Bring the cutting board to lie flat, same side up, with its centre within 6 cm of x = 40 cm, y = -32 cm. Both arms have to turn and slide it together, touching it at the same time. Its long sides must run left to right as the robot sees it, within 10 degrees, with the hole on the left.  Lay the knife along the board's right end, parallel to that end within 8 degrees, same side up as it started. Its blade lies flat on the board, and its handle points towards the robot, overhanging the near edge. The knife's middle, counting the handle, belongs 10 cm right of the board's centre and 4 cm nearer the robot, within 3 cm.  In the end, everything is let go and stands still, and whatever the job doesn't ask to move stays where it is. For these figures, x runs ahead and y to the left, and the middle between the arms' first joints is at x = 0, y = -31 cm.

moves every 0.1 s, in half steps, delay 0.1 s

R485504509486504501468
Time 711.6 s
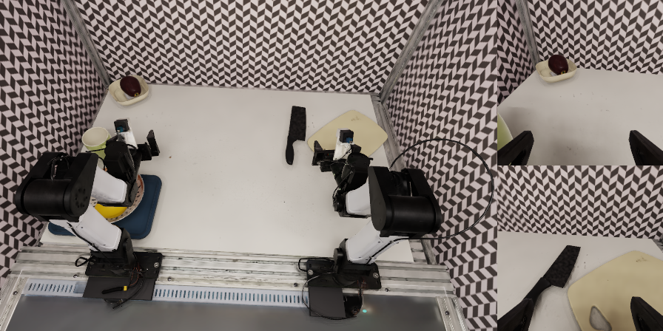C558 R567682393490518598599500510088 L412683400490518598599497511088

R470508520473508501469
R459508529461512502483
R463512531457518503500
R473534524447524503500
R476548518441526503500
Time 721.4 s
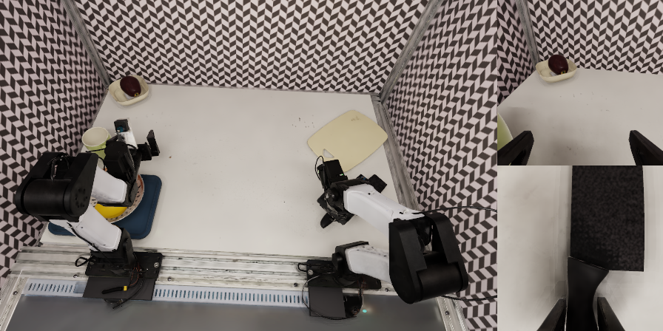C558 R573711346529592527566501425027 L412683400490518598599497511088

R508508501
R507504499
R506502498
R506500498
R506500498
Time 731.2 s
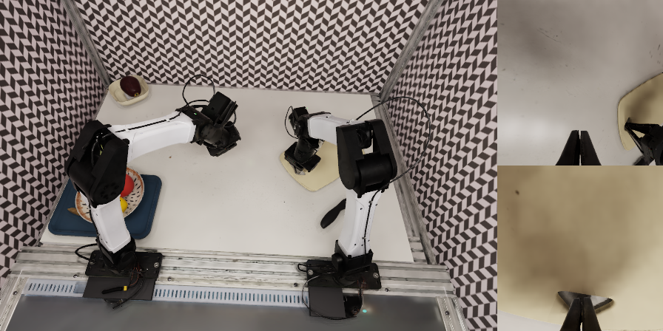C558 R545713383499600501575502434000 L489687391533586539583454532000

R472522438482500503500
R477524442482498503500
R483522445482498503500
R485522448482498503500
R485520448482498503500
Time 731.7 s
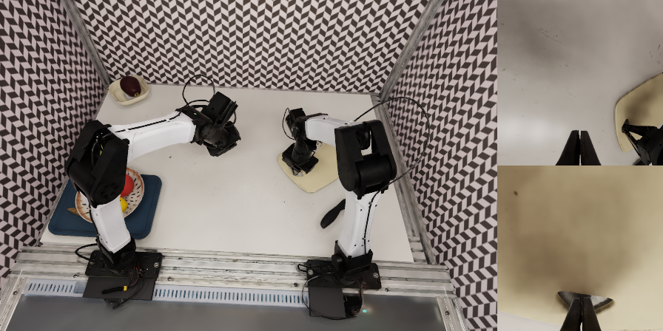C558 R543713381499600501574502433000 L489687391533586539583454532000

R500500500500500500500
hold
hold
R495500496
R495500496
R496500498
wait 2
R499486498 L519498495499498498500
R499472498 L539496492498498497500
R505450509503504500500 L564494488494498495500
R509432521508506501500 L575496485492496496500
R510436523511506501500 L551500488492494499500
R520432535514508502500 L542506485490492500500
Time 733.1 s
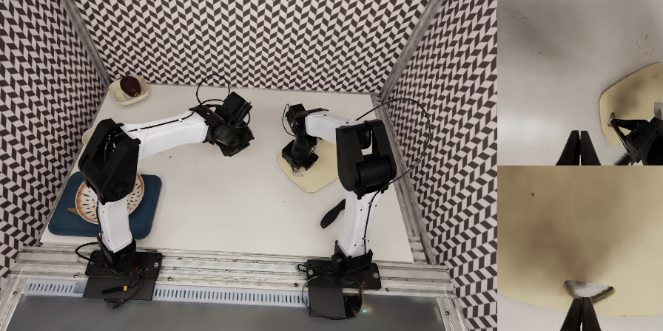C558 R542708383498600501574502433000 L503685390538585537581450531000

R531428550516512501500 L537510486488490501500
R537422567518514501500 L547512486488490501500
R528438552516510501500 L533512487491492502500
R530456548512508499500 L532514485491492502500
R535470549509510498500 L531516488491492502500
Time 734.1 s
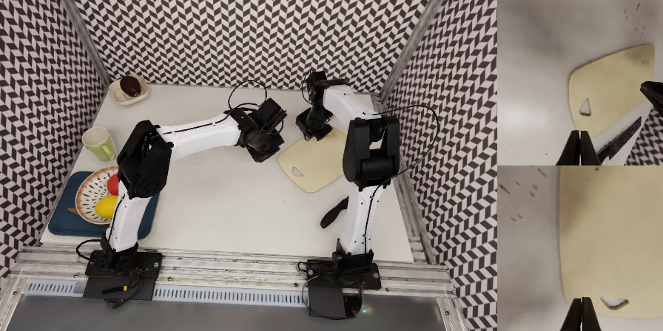C558 R552693404496599515563515424000 L523687386541585532577449538000

R538490562512508499500 L533526490492494503500
R535494561512506499500 L529532488492494503500
R536500566512506499500 L528534491491494502500
R541502585516508498500 L539538492491494502500
R535504564512508499500 L528534491492494503500
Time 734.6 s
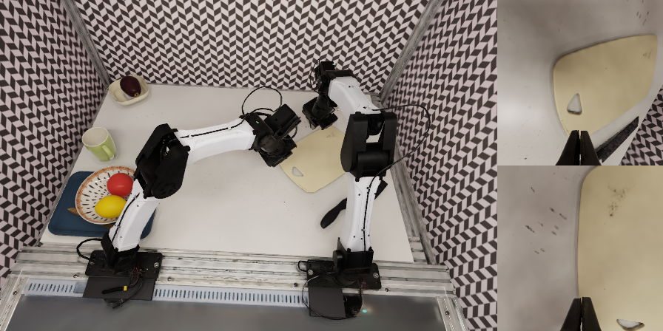C558 R558692417496598521559519421000 L533691384542586530575449541000

R533512555512508499500 L521536488492494503500
R529514554512506499500 L513534490492494503500
R528514559514508499500 L514532495494496502500
R528514556514508499500 L512532496494496502500
R523508546514506499500 L509528495
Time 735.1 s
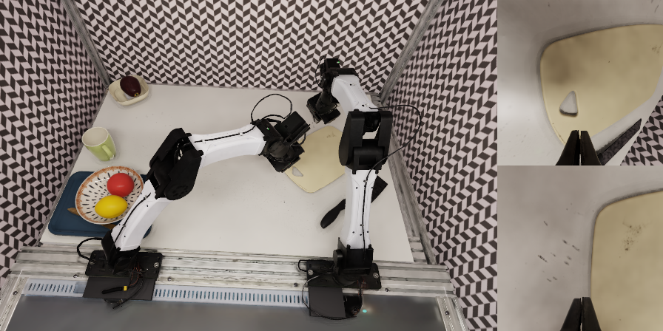C558 R563697427497597525555523420000 L539697382542587528575450544000

R518506539513506500500 L508522497
R514504535513506500500 L509518498497498500500
R513506533513506500500 L507518499
R513510530512506499500 L507518499
R515512529512506499500 L506518498496498498500
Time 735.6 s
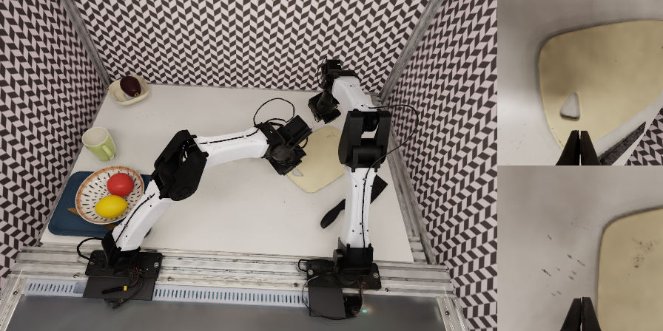C558 R565699431497596528554525419000 L540700382541587527574450545000

R515514526510506500500 L506518498
R516516523509506498500 L506518498
R515514519506506498500 L505518496
R513512513504504499500 L501516494
R511508511504504499500 L499514496
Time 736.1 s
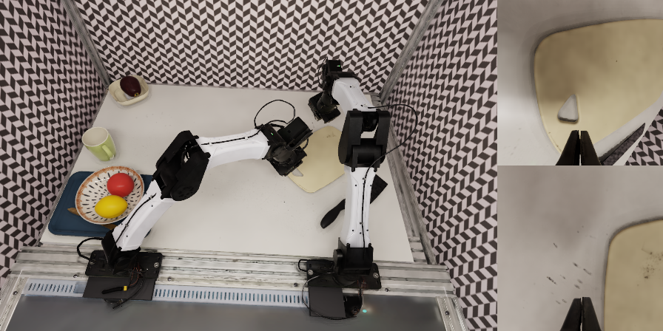C558 R565701433498595531553527419000 L541702382542586527573450546000

R511504511506504498500 L499510496
R511502511506504498500 L499510496
R510502510504504499500 L499510496
R511502507 L498510497
R508502504 L498508497
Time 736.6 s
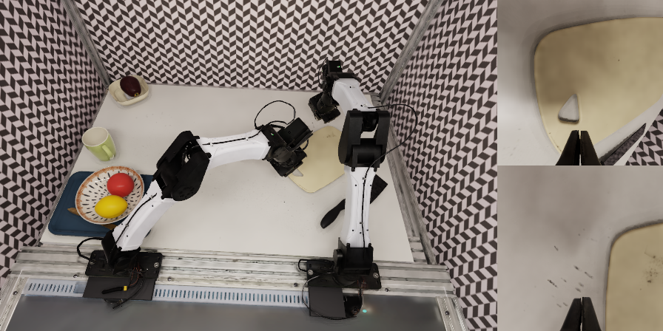C558 R566701434498595532552529420000 L541702382542587527573450546000

R504504502 L499504498
R502504499
hold
hold
hold
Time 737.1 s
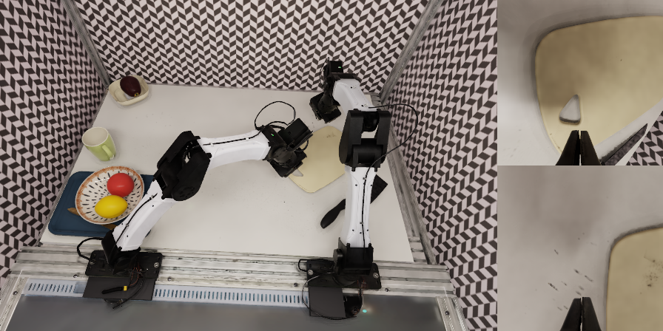C558 R567701435498594533551529419000 L542703382542587526573450546000

hold
R498502501 L503502500
R496506505 L511502501
R495516506 L512510503
R495522506 L510512503
R495520506 L504514502
R495522506 L502514503
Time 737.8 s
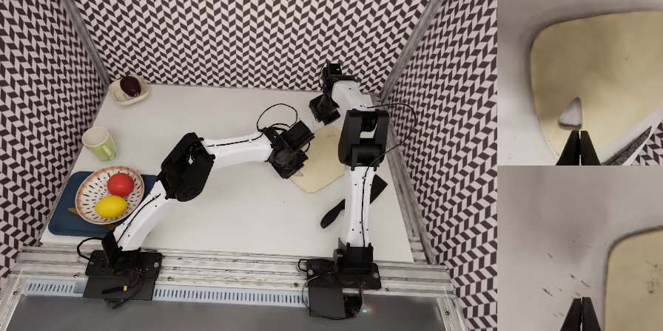C558 R567704435499595532551528419000 L543705382542587525574451547000

R495524506 L504518505
R495524506 L502520503
R496524505 L500524503
R496522505 L498526501
R495520506 L500524503
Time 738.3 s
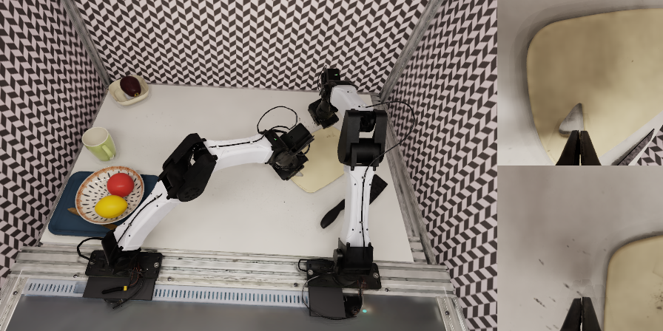C558 R567709435499595532551528419000 L544708382542587526573451546000

R495518506 L500522503
R495516504 L498520501
R495516504 L498520501
R498520497499498498500 L493524498500500503500
R501524489496500498500 L489528496
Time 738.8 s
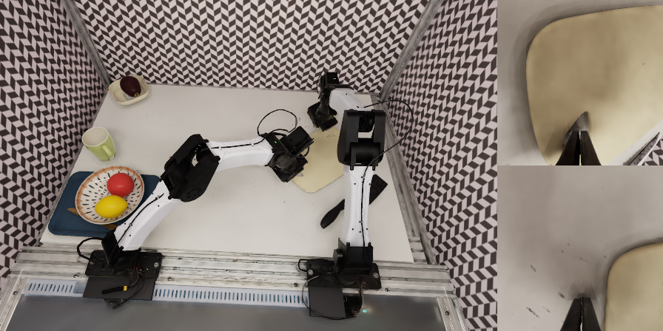C558 R567712435499595532551529419000 L544711382542587526573450546000

R505532474490500497500 L481532492496500508500
R508540458485500497500 L473536485493500511500
R509548443478502497500 L460542478491500517500
R513556429469502496500 L452550471488500520500
R510552431470502498500 L449550484487498523500
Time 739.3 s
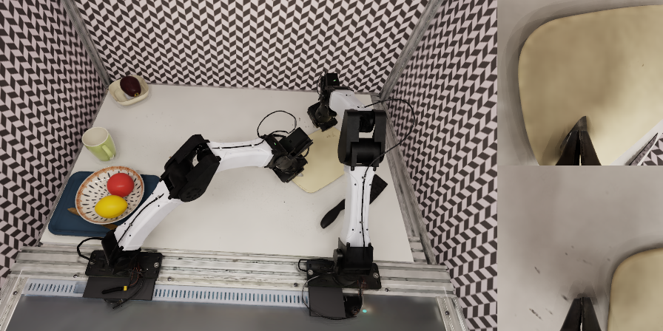C558 R567712436499593536551531420000 L545712383544586527572448546000

R509550430472502499500 L449548496488496524500
R501548426469500499500 L437546501488496527500
R496548422466498501500 L424548503489496529500
R490548419464498503500 L417546504489496529500
R485546418462496504500 L404546506489496531500
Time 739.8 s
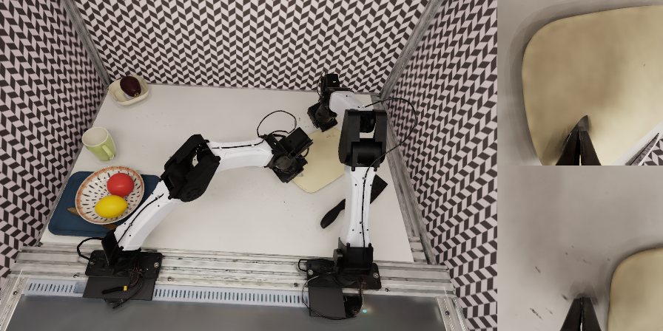C558 R567712436499593537551532420000 L544712383544586527573449546000

R481546413461496502500 L393546509489494534500
R478546413461494502500 L386544510490494536500
R480544412461494502500 L383544509488494537500
R479544410461494502500 L385540508488494537500
R473544410461494502500 L384540507488496537500
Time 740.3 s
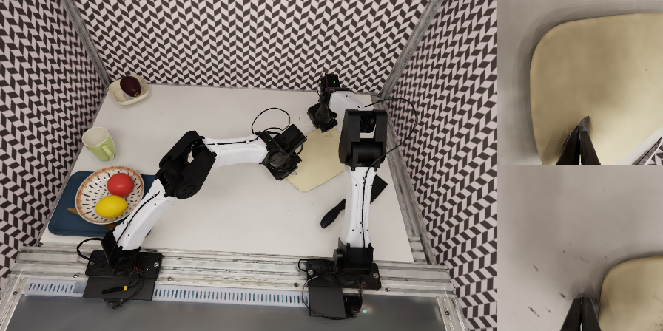C558 R567712435499593536551532420000 L539712385541587526574451546000

R469542410461492502500 L382536505488496537500
R467540412461492502500 L381534503488496537500
R465540413461492502500 L386532503490496536500
R463540413462492504500 L388532503490496536500
R461538414462490504500 L388530503490496536500
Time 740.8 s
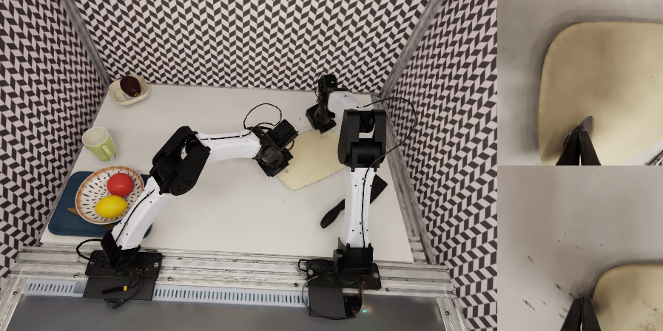C558 R565712433500594534552529420000 L531712387537590524576456547000

R461538414464490505500 L387530504490496536500
R459536415464490505500 L384528504490496536500
R458534416464490505500 L384526504490496536500
R456534417464490505500 L387526504490496536500
R455534419465488507500 L388526503490496536500
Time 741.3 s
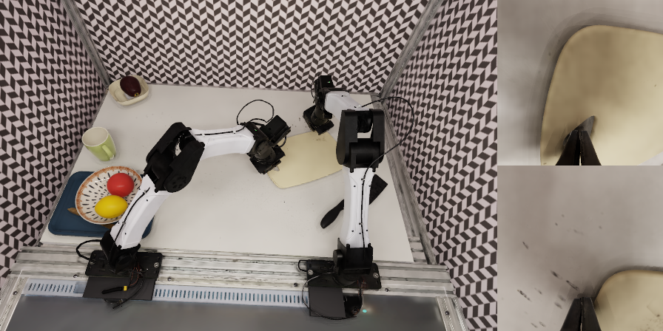C558 R563712430500595531554526420000 L523712389532592523579461548000

R455532419466488506500 L390526502489496534500
R453532420468488507500 L389522500489496534500
R452532421468488507500 L388522499489496534500
R450530422468488507500 L386518497489496534500
R448530424468488507500 L386518497489496534500
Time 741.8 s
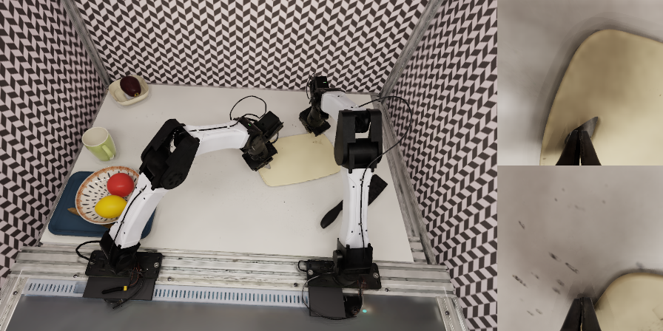C558 R559712428500596529556524421000 L516712391527594521581466548000

R447528425469488506500 L389516497489498531500
R448528426471488508500 L391512496489498531500
R448526426471486508500 L394510494489498531500
R449524428471488508500 L397506491489498531500
R449520428471488508500 L397510491488498530500
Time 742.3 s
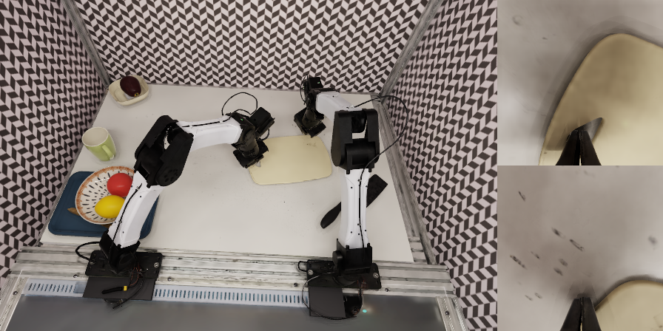C558 R555712426499596526559522423000 L508712393522596519582472549000

R448522429472486506500 L395510492488498530500
R447522432472486506500 L393512492488498530500
R446520433475486507500 L393510489486498531500
R445520436475486507500 L391512486486498531500
R447522438475486507500 L391516486485498532500
